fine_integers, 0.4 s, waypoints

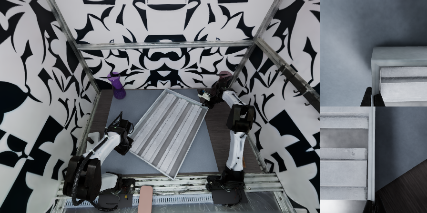R 536 -291 36, 29 44 -85, 84 -54 0, 2. L 196 267 41, 2 1 -100, 84 -55 1, 2. Camera -101 72 880, 60 -2 -80, -3 -100 0
53609,-29103,3567,-24553,-13334,-6983,200,19591,26703,4069,27628,14903,254,205

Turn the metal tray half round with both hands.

53887,-28600,3750,-24247,-13314,-7295,0,19408,26809,3869,27664,15056,-31,0
